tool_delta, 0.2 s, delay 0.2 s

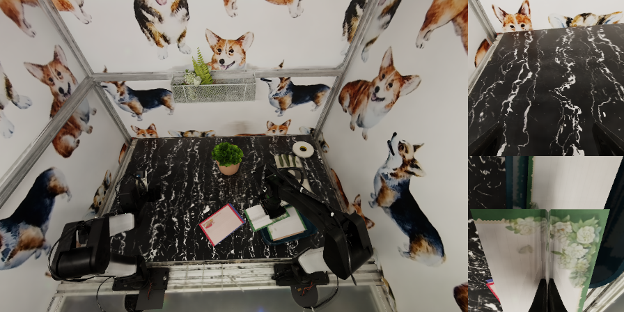R 141 768 336, 4 100 2, 38 0 -93, 2. L -407 799 488, -7 45 89, 100 8 4, 93. Camera 884, -1 77 64, 100 1 0

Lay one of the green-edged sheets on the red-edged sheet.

R378455501500498482498
